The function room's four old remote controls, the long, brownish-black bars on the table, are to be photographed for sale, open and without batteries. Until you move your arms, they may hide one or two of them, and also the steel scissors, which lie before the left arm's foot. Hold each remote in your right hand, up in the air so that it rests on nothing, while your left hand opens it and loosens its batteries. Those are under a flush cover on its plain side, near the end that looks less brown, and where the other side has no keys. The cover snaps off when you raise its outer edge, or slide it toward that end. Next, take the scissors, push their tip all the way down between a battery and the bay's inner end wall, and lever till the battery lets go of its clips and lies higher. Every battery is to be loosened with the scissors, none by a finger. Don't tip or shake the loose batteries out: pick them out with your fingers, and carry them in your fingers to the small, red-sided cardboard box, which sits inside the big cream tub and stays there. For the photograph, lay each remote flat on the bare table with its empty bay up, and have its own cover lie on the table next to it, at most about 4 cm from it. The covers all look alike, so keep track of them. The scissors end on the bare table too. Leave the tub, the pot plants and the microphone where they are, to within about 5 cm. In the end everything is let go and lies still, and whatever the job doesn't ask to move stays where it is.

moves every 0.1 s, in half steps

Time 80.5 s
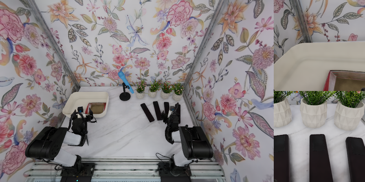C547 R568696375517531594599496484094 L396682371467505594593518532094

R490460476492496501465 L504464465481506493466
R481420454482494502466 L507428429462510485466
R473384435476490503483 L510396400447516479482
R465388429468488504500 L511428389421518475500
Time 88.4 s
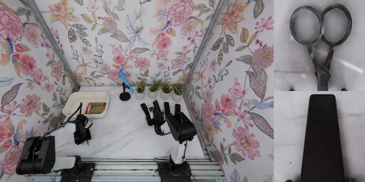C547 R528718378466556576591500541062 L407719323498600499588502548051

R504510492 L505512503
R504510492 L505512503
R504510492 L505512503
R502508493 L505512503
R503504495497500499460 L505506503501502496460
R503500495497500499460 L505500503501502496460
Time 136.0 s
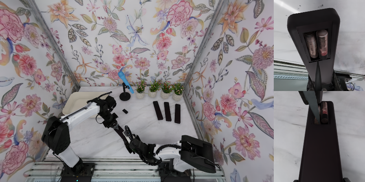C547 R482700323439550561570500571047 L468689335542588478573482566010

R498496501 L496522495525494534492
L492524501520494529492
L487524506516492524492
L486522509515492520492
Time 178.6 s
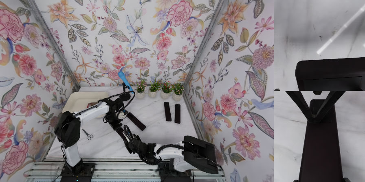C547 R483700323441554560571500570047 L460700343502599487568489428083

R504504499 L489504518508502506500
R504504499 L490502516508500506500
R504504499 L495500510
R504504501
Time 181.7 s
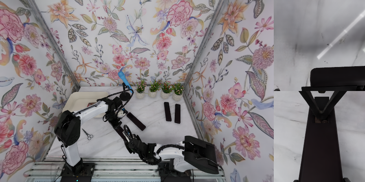C547 R484700323441554560571499570047 L459701347507599490569488428083

R502504499 L502502512505502496500
R501504497 L501500510
R499504498 L501500508
L499500504
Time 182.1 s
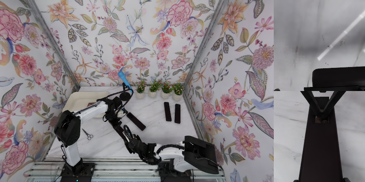C547 R484701323442555560571499570047 L460702348508599491568488428083

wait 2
L497498499
L497498499
L497498499
L497498499
L497496499
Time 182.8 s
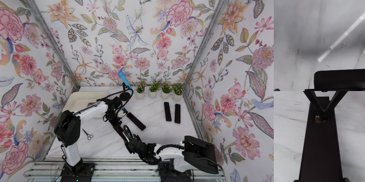C547 R484701323442555560571499570047 L460702348509599492568488428083

L497496499
L497496499
L499470498
L499442498
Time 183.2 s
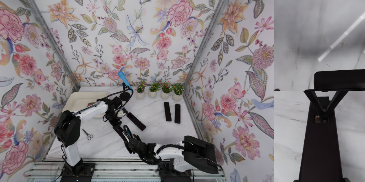C547 R483700323441554560571500571047 L459701348508599491568488428083

L503428491501500502500
R506506498 L509426482505500503500
R508510498 L514454458507500508500
R508510498 L520482443508500512500
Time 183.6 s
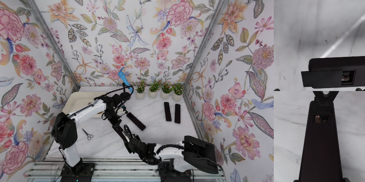C547 R483700323440553560571500571047 L461692346506600495567492427083

R508510499 L517496455505498509500
R508510499 L505504475502496506500
R508510499 L499500498503492503500
R506508498 L499498503503494501500
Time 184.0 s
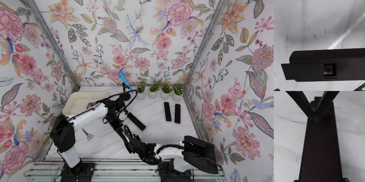C547 R483700323441554560571500571047 L463693341503600496567495426083

R504506499 L501496502
L501496502
L503496501
L503496501
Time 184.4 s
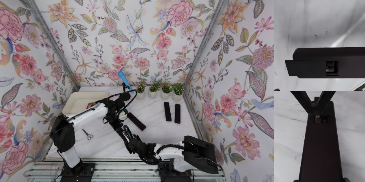C547 R484701323441555560571499571047 L462693341503600496568495427083

hold
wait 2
L499518498492500496500
L499536496486498494500
L496554493481498492500
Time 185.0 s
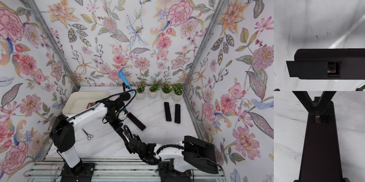C547 R484701323441555560571499571046 L462694341504600495570493428083

L498568488474498491500
L503566489477502493500
L508560491484504495500
L505542496488504495500
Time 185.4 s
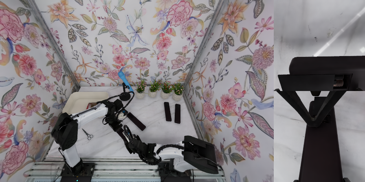C547 R484701323441555560571499571046 L461701341507599489571487431083

L500528500491504497500
L495524504491504497500
L493522504491504499500
L492522502491504499500
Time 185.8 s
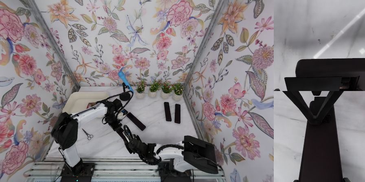C547 R484701323441555560571499570046 L460701342508599489571486431083

L492522502490506501500
L492522502490506501500
L491522505490506501500
L490520507491504499500
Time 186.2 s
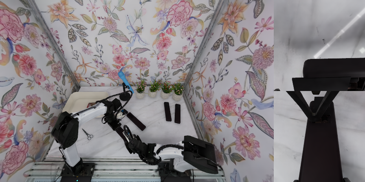C547 R484701323442555560571499570046 L459702343508599488571486431083

L487518511491504499500
L492518507492504501500
L499518503492506501500
L504516499492506501500
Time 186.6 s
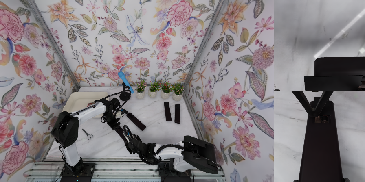C547 R484701323442555560571499570046 L457703345508599488571486431083

R500496500 L504514499494506500500
R500496500 L504514499494506500500
L504514499492506501500
R498496501 L503514497494504500500
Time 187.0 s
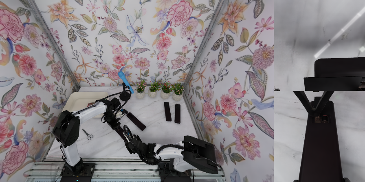C547 R484702323442556560571499570046 L457703345508599487570485430083

R496494501 L501510497
R494490502 L499504496
R494490502 L497504497
R494490502 L497504497
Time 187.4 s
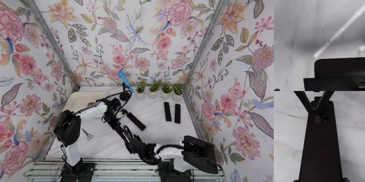C547 R484702322442556559571498570046 L457704345508599486569484430083

R494490502 L497504497
R494490502 L497504497
R494490502 L497504497
R494490500 L499504496
R494490500 L497504497
R494490502 L497504497
R494490502 L499502496
R495490504 L497502499
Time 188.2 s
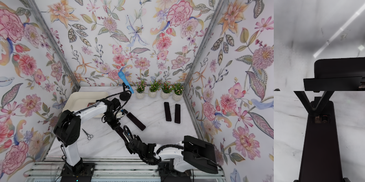C547 R484702322442556559571498571046 L457704345509598485569483430083

R494490502
R495490504 L505502509499500496500
R494490502 L512504517501498491500
R497490503 L512506519502498487500
R494490502 L510506524505498484500
R494490502 L509504522506500486500
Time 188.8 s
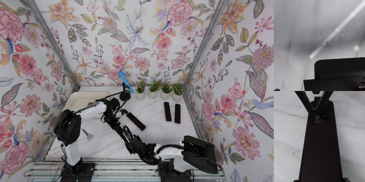C547 R485702322443557559571498571046 L457705345514597482570478432083

R494490502 L509502520508500491500
R495490504 L509500520509502495500
R494490502 L508500518510502497500
R494490502 L506498519510502497500
R494490502 L506500519510502497500
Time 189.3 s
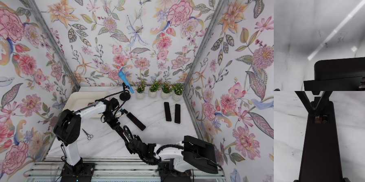C547 R485702322443557559571498570046 L458705345516597482569476432083

R494490502 L506498519508500498500
R494490502 L505498515508500498500
R492490501 L504498513
R493490498 L504498511
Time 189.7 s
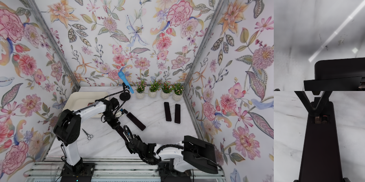C547 R485702323443557560572498570046 L458705346516597483568476431083

R491490499 L501498510
R491492499 L500498506
R493492498 L499498504
R493492498
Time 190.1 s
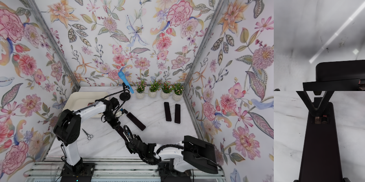C547 R485702323443556560572498570046 L459706347517597484568477431083

R493492498
R495494497
R495494497
R495494497
R495494497
R495496497
R495496497
R495496497
R496496499
R496496499
R496496499
R496496499
R496496499
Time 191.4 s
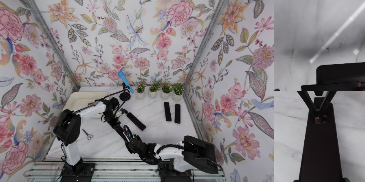C547 R485702323442556560571498570047 L458705347517597485568477431083

R496496499
R498496501
R498496501
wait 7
L503500501500500500495
L503500501500500500495
L501502502500500500492
L501504502500500500492
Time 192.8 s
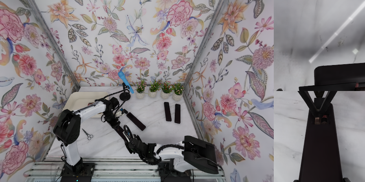C547 R484701323442555560571499570047 L459705347517597484568477431075

L499504504502500499492
L499504503501500502492
L498504501501500502492
L496504501501500502492
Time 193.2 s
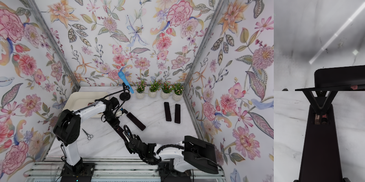C547 R484701323442556559571499570047 L459705347518597485568477431065

L496504499499500503492
L496504499499500503492
L495504497499500503492
L496504495496500501492
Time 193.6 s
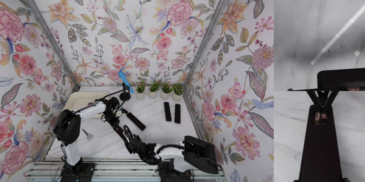C547 R484701322441555559571499571047 L459705348517598487568478430054

R503502503 L498502492496500501492
R503504503 L499502492496500499492
R505506503 L499502492496500499495
R504508501 L501502491496500499495
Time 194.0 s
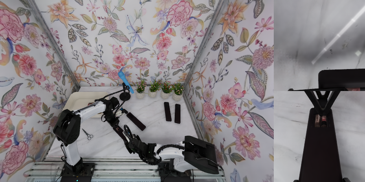C547 R483700323441554560571500571047 L458705348516598487569479430053

R506510500 L501488491496500499506
R507510502 L503474491
R506512500 L504460501
R508512499 L507450510498500501500
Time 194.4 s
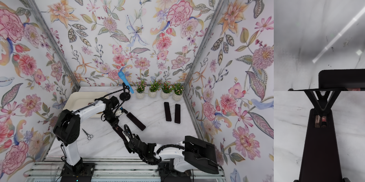C547 R482698323440552561571501570046 L457703349514598487569481430053

R512518498498500492490 L515462541504500505500
R515530493496498489490 L523480566507500508500
R515536489493496485490 L526494588511500513500
R509538482491492486490 L529498604517500514500
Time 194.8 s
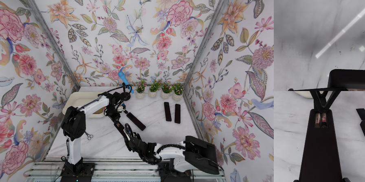C547 R484697327444549566576499565047 L458701357505599485570486430053

R503536476490488488490 L530522602520500510500
R495532472491484490490 L533544597524500503500
R496528474491486492490 L529570564520500498500
R518532496496500487490 L516584522508500498500
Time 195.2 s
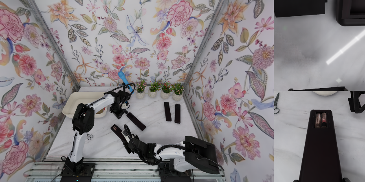C547 R480697322436550558569503572047 L461709371501600495570496429053

R526532509498506486490 L511568503
R528530510500508485490 L512550498
R526530509500508485490 L515520500
R523526507500508487490 L516502497
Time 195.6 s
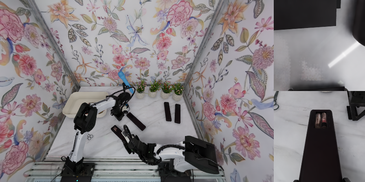C547 R481698321437552557568502573047 L461719372500600498570498429053

R521520508501506491490 L512496492
R515510508501506496490 L511496488
R508502506 L508496485493500498500
R499494504 L507496483493500498500
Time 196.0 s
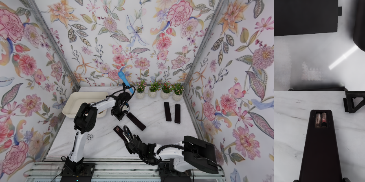C547 R484701322441555559570499571047 L462719373501600499570499429053

R497494503 L507496483493500498500
R496494501 L506496487
R496494501 L505496490
R496494501 L505496494
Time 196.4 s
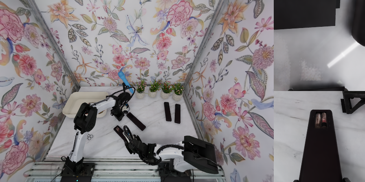C547 R484701322442555559571499571047 L461719372501600497571497430053

R496494501 L506496498
R496494501 L504496501
R496494499 L505496503
R496494499 L503496503
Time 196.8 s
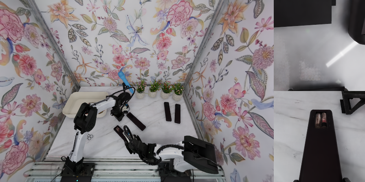C547 R484701322442555559571499571047 L461719371501600496571496430053

R496494499 L504496505
R496494501 L501498504
R496494501
R496494499
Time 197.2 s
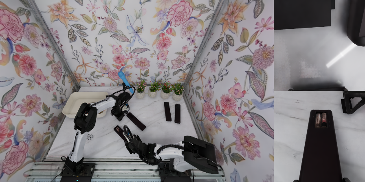C547 R484701322442555559571499571047 L462719371502600496571496430053

R496494499
R496494499 L500500500500500500514
R496494499 L500500500502500499514
R497496499 L500454500500500500509
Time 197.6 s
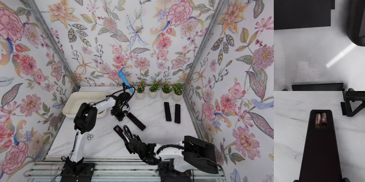C547 R484701323441555560571499571047 L462718371502600496571496430066

L500408500
L499366498502498499500
L493346492
L461364450503478503500
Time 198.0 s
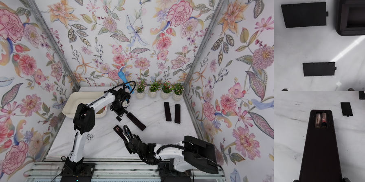C547 R484701323441555560571499571047 L463706374503600498571497430066

L431388415508460504500
L402428384510440505500
R500500500 L394458385516430505500
R500500500507500510490 L396484403525418505500
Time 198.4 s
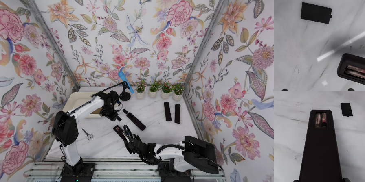C547 R483700323441554560571500571047 L450692353501600500587499450066

R500500500517500520490 L395498420531410505500
R500500500524500528490 L396508445535402506500
R502506499528498529490 L400514463540396506500
R496494501522498524490 L405520478540394506500
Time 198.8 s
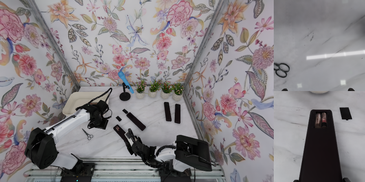C547 R484704322436544563571501571047 L435694339495599511600506493066

R492478502517498522490 L406526482540392508500
R490468503514500517490 L405526484540392508500
R497482499509500510490 L404526482540390508500
R505500496 L403526478538390509500
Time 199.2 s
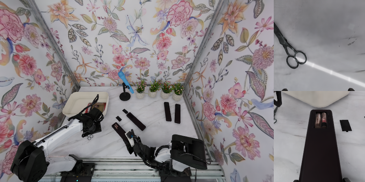C547 R482699323433534566571504570047 L422700333484597520590506544066

R507508496 L404528474536390507500
R507512496 L430516485528422508500
R508514498 L455504496521452506500
R503508497 L477494505516476505500
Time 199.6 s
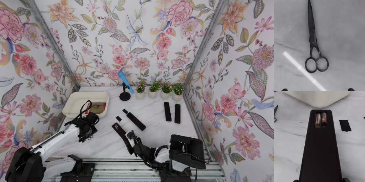C547 R483700323433534566571502571047 L414703330476595521568501573066

R502504499 L480496504511486507500
L480498502509490508500
L479498500507494508500
L483498499504496507500
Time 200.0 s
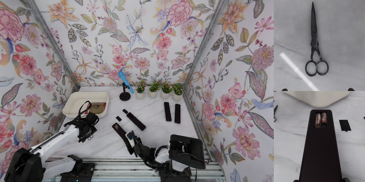C547 R483700323433534566571502571047 L413703330473593523565500576066

L490496501
L494500502
L498500501
hold
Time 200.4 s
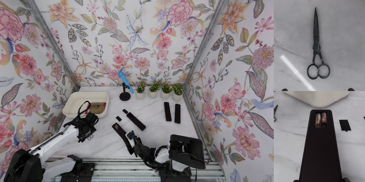C547 R483700323433534566571502571047 L412703331471593524564500577066

hold
hold
L472504536526498523481
L442506575554494546481
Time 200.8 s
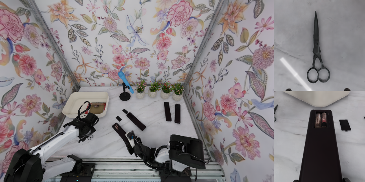C547 R483700323433534566571502571047 L409704332466590528564499577053

L428520584564492555489
L431520587564494557500
L447526570549500547500
L458526553535502537500
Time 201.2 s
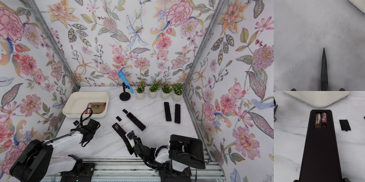C547 R483700323433534566571502571047 L399712337445572542562501578047

L477520541524502524500
L489514533517502514500
L500508527513504506500
L502508518509504503500
